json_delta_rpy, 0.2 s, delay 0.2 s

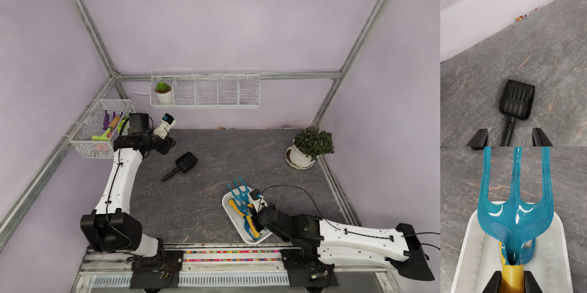R 159 -79 146, 66 43 -62, 55 -83 1, 20. L 404 263 286, 66 -32 -68, -53 -84 -11, 39. Camera -112 50 868, 64 0 -77, -1 -100 0

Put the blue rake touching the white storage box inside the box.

{"right": {"position": {"x": 0.6, "y": 0.0, "z": 1.7}, "rotation": {"roll": 0.1, "pitch": 0.1, "yaw": 0.2}, "grip": 0.00}, "left": {"position": {"x": -1.6, "y": -5.2, "z": -5.0}, "rotation": {"roll": -0.1, "pitch": 0.1, "yaw": -0.4}, "grip": 0.44}}
